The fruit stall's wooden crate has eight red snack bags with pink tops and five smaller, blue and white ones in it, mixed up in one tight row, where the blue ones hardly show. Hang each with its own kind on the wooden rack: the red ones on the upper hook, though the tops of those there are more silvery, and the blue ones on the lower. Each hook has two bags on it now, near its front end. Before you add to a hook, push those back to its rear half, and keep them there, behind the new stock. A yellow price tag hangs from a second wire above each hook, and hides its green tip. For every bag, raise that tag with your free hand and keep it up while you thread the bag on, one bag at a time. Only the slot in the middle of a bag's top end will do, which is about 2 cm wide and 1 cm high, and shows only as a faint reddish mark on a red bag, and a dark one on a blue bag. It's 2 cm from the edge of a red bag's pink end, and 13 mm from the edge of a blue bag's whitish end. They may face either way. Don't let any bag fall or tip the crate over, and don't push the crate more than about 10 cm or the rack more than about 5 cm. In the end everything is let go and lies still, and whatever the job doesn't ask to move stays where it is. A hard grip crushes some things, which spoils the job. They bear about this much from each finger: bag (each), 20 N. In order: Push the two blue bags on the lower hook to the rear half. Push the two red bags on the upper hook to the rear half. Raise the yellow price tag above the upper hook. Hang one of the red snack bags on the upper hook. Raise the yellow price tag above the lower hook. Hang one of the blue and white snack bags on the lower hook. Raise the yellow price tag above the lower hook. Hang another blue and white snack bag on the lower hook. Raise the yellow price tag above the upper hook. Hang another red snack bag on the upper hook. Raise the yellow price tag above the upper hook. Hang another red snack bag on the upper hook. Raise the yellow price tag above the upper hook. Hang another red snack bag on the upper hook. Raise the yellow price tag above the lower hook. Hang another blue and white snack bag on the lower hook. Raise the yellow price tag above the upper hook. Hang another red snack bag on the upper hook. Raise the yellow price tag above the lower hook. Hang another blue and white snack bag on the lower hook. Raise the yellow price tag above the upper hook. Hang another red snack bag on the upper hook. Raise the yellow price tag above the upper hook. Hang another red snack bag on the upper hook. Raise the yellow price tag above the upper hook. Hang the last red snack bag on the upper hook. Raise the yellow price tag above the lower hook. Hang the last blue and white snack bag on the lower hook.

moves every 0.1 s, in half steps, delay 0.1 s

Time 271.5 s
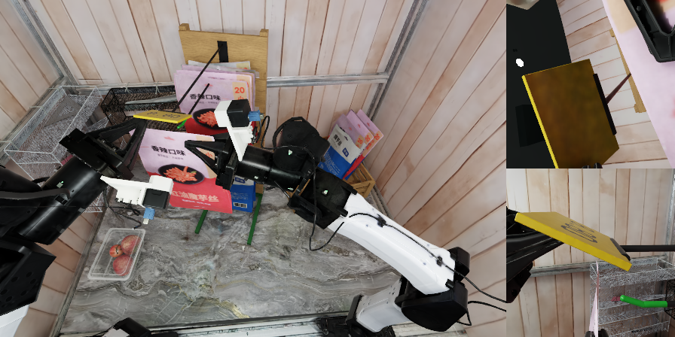C547 R468570337405480524524501597003 L454556336555478580478589540002

R504486500
R502492501
hold
hold
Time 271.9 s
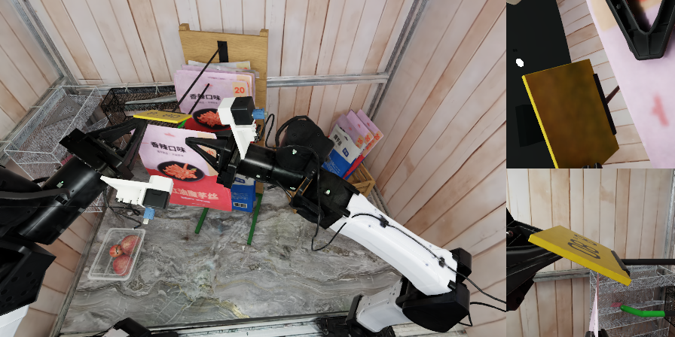C547 R469568336406477524524500597003 L454556336555478580478589540002

R498504503
R499504502
R497506501
R497504501
R497504501
R497504501
R497504501
R497504501
R497504501
R497504501
R497504501
R497504501
R501502505
R505498510500502500500
R505498508
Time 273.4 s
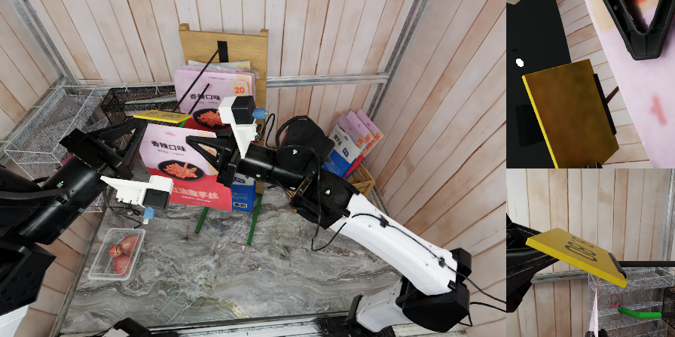C547 R469568337406477525525500597003 L454556336555478580478589540002

R503498507
hold
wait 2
R504496505
R508492507500502500500
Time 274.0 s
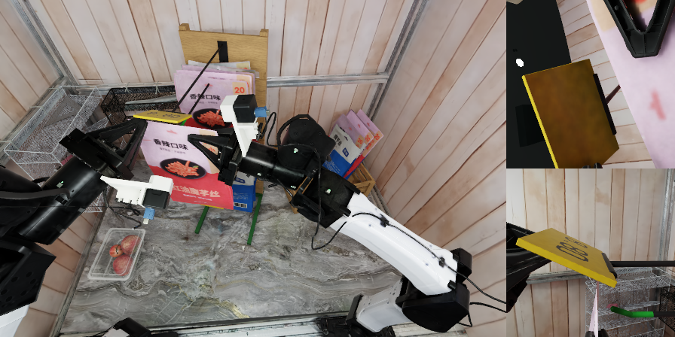C547 R470567338406476526526500596003 L454556336555478580478589540002

R506494506
R503500507
R503508511499502497500
R502512513
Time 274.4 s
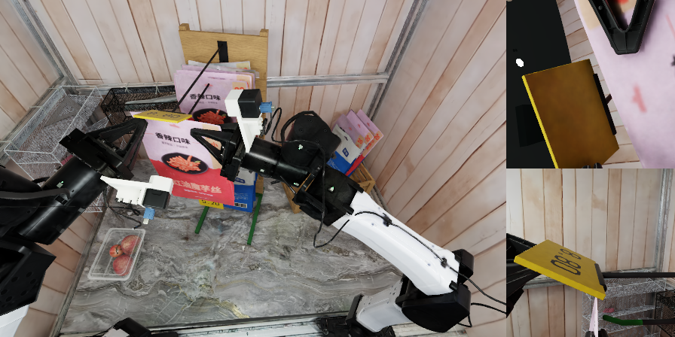C547 R471565339407474527528499596003 L454556336555478580478589540002

R502512515498502496500
R503512518498504496500
R505510519498504496500
R504512524498508496500
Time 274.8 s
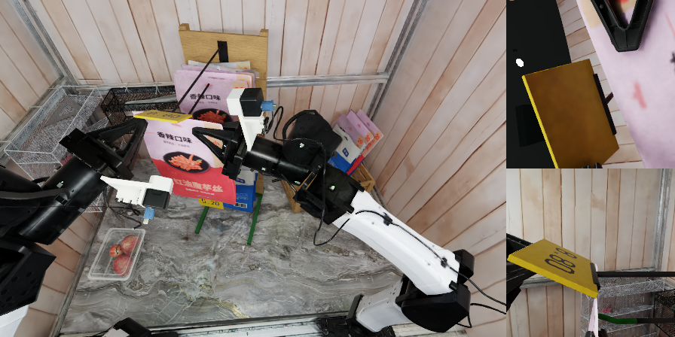C547 R472565340407475526527499596003 L454556336555478580478589540002

R506514529498508496500
R508516530495510497500
R507518535495512497500
R509520540495514497500
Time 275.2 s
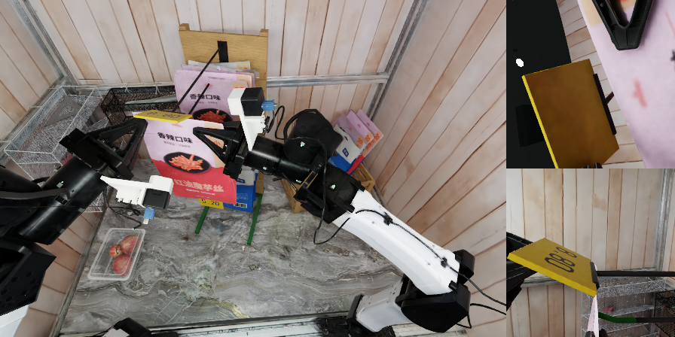C547 R472565340407475525527498596003 L454556336555478580478589540002

R510520541495514497500
R509520540495514497500
R509520540493514496500
R509520540493516496500
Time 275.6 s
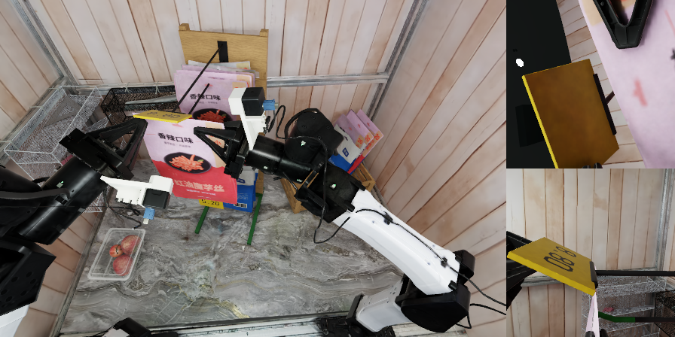C547 R472565340406475525526498597003 L454556336555478580478589540002

R507520539493516496500
R507520539493516496500
R507520539493516496500
R506520536493514496500
R506520536495514497500
R501520529495512497500
R497520521493510496500
R492520514493508496500
R487520506493506496500
R485522502493504496500
R482526499493502496500
R480526495494500494500
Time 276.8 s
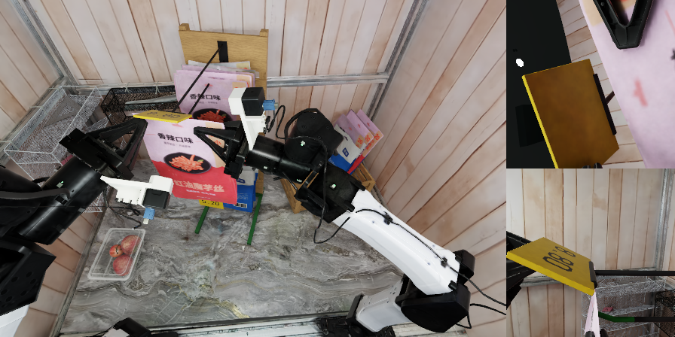C547 R472565340407475525527498596003 L454556336555478580478589540002

R477530491494498494500
R475530487494498494500
R473532484492496493500
R475528483495494492500
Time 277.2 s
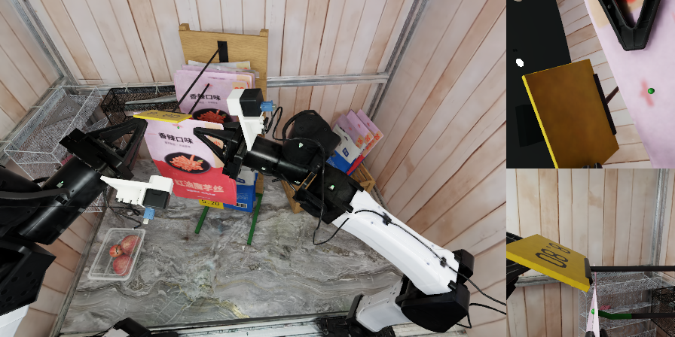C547 R472566341407476529530499596003 L454556336555478580478589540002

R476524474497488493500
R476524474497488493500
R476522474499488495500
R476522474499488495500
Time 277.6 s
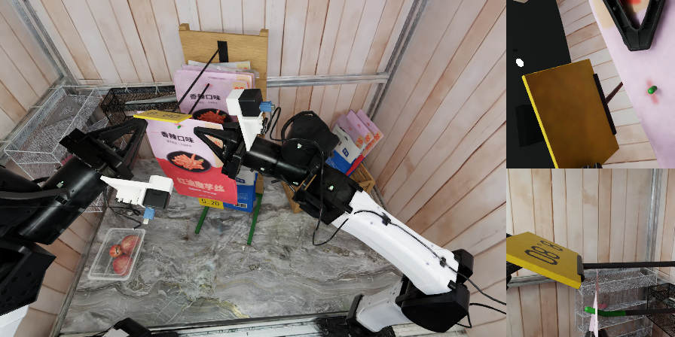C547 R472567342408476531531500595003 L454556336555478580478589540002

R476522474499486495500
R479520476499488495500
R484518481499490495500
R484518484499490495500
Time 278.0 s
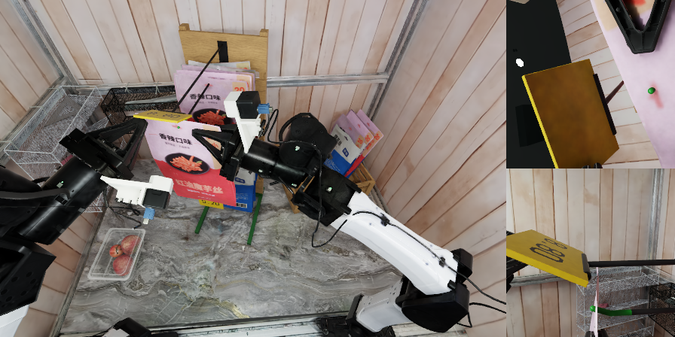C547 R471567341408476530531501595003 L454556336555478580478589540002

R486518485499490495500
R492516493499494495500
R501500505
R508488510
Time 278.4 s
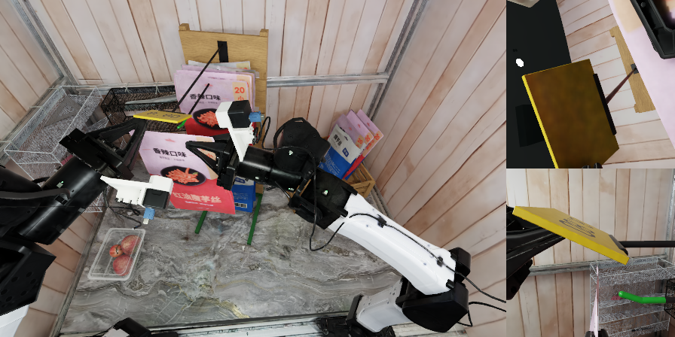C547 R468571337405480524524501597003 L454556336555478580478589540002

R508486510502506504500
R507486509502504504500
R506486506502504504500
R506486506
R504486505
R504486505
R504488505
R502492504
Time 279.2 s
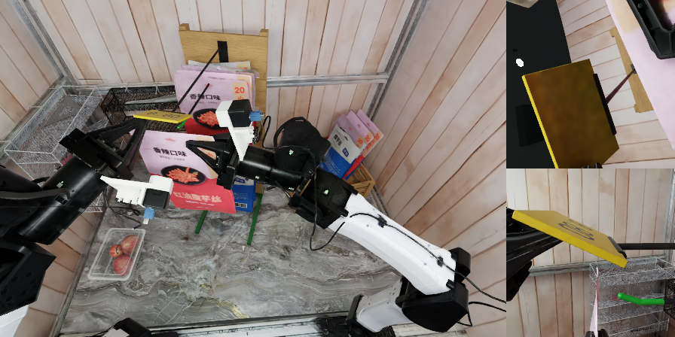C547 R468570337405480524524501597003 L454556336555478580478589540002

R501496503
hold
hold
R501496498
R501496498
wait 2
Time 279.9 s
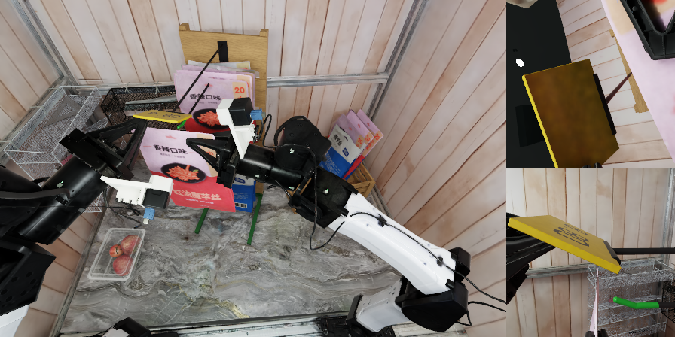C547 R468570338405479525525500597003 L454556336555478580478589540002

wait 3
R503496499
R506490501501500503500
R509486501
R509486501501502503500
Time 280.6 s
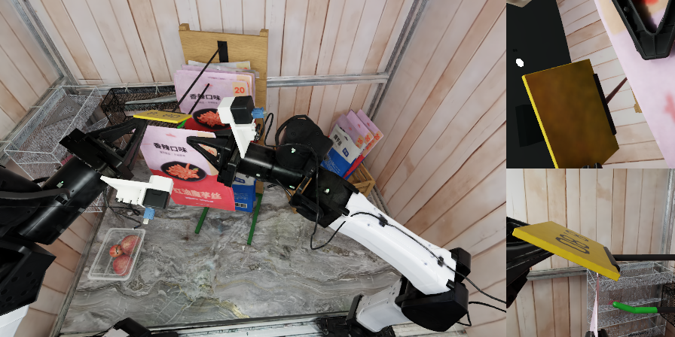C547 R469569338406478525526500597003 L454556336555478580478589540002

R505492499
R503498499
hold
hold
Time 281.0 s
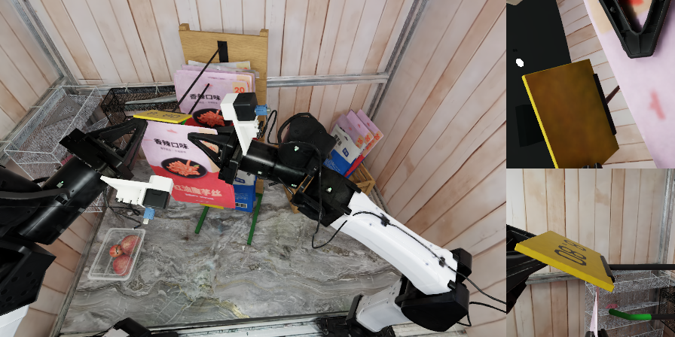C547 R470567338406477525526499597003 L454556336555478580478589540002

R504500505
R507500511500504500500
R507500511
R509500512
R509500512500504500500
R509500512
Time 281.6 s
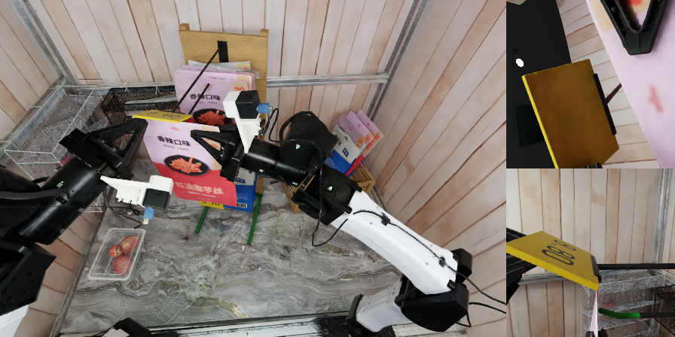C547 R471567340407476527528499596003 L454556336555478580478589540002

R509502512500504500500
R509502512
R509502512500504500500
R508504514
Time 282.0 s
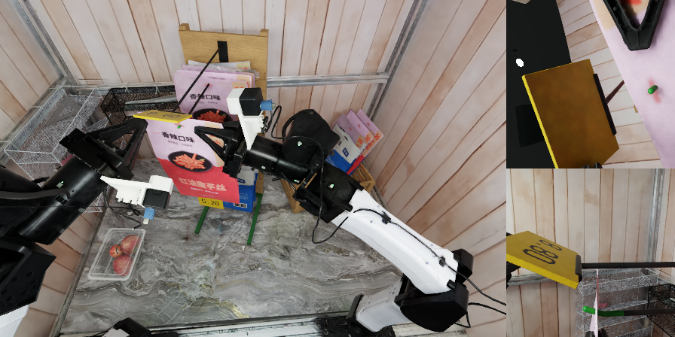C547 R472567343407476530531499595003 L454556336555478580478589540002

R508504514498504499500
R506506513
R505506508
R501506503
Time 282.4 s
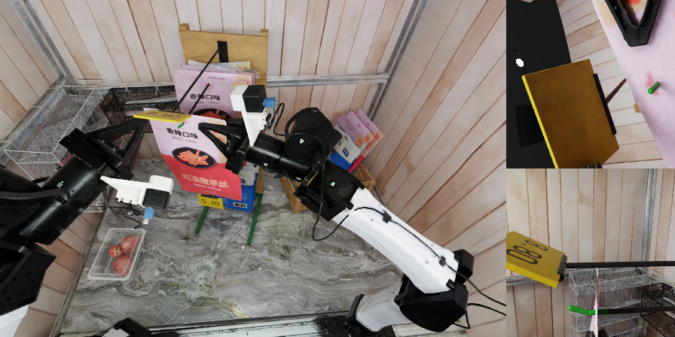C547 R473567345408476532533499594003 L454556336555478580478589540002

R499506502
R500506500
R500506500
R500506500
R498506499
R498506499
R498506499
R498506499
R498506499
R498506499
R498506499
R498506499
R498506499
hold
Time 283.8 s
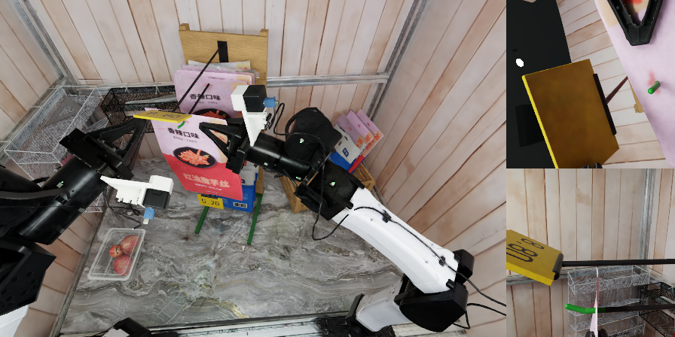C547 R474567345408477532533499594003 L454556336555478580478589540002

hold
hold
hold
R505498519498494499500 L500506500501498494500
R509496540497486498500 L501510503504498486500
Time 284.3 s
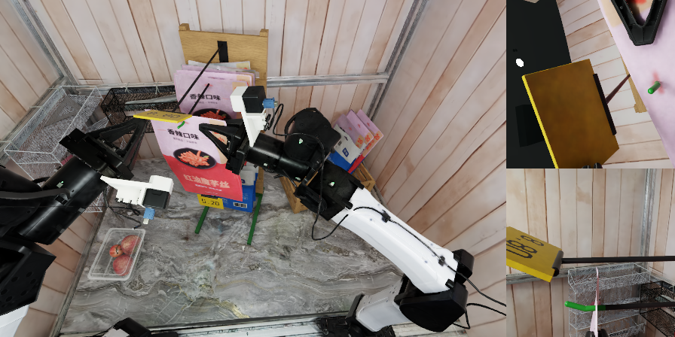C547 R473568345408477531532500595003 L454557336555478580478589540002

R511496563497484498500 L501514503506496478500
R509496571497484498500 L496506502509496473500
R507500567497486501500 L491492495514494469500
R506498564500488504500 L486482492518494466500
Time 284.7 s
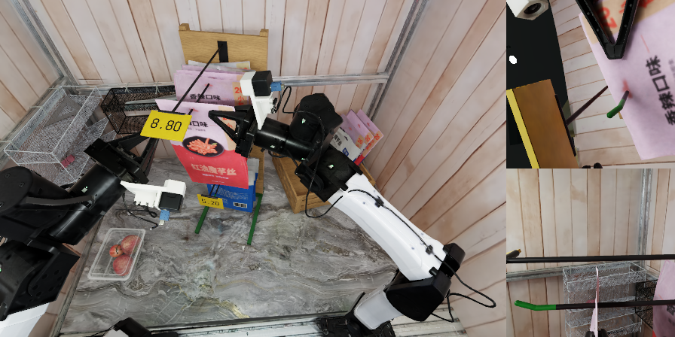C547 R477568356407478528529501596003 L456564339553477581482591538002

R511500572501494505500 L488482493521494466500
R513500580500498507500 L488486500521494466500
R515500584500500507500 L490490505521494466500
R516502586500502507500 L490490505521494466500
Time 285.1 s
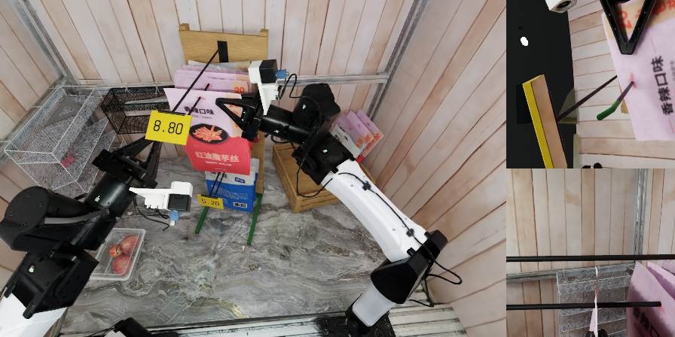C547 R479568368407475526526501596003 L456567340548466581492590543002

R510502562499500506517 L490490505522494467500
R503500534500500504517 L490488505524496468500
R495504516497500501510 L490492505526496469500
R490522517490498497500 L491498507522496471500
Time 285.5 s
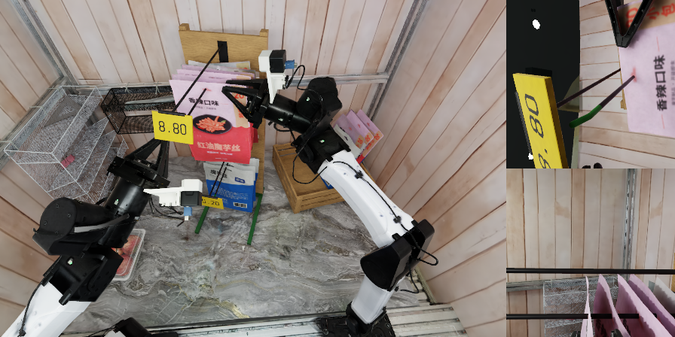C547 R483564375409468525528497596019 L457571344542455579500587549002

R514534515486500492500 L492504502519496476500
R542540511483500490500 L490506497515498479500
R562540505483500490500 L491506492513498482500
R578530491485500493500 L488518488507502488500
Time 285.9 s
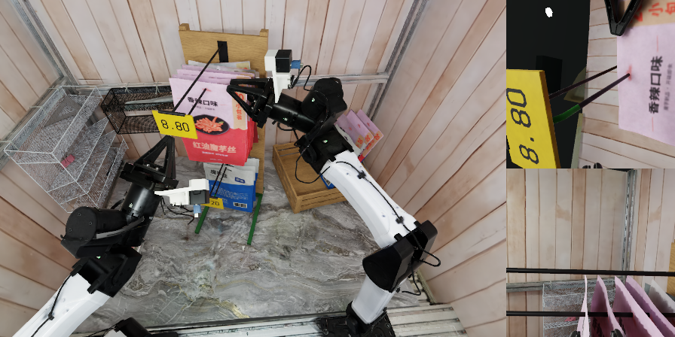C547 R487565375409469526528497596019 L457575346536448577506584554002

R581518478489498496500 L487532487502506492500
R573520479489496496500 L487542487499506497500
R565538492486502496500 L482552483495512501500
R558560509481506496500 L481562481490516505500
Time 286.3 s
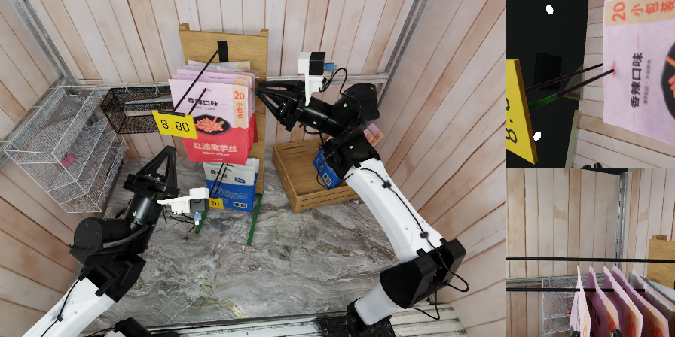C547 R501565372409468527530497595019 L456582346537447577508584554002

R556576520477510496500 L481576481486520508500
R536562522479508497500 L494558487487520506500
R538562523478512498500 L502568497484520511500
R541566525479514499500 L501576498482520515500
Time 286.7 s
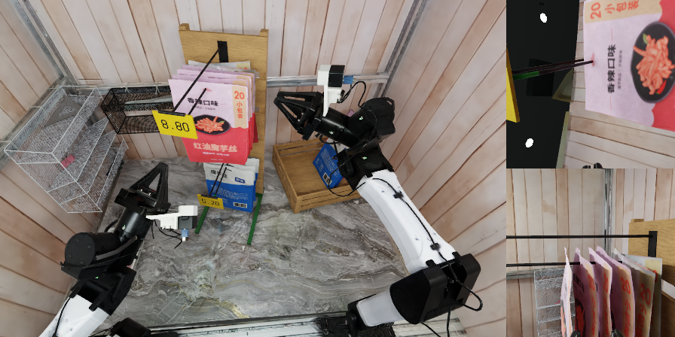C547 R511572373411470534535501594019 L451591343542451576508586551002

R554580530477520500500 L495596501479518520500
R545564529479518499500 L501580503481516516500
R544564531478518501500 L506578501481516516500
R549566532478520501500 L503578499484514519500
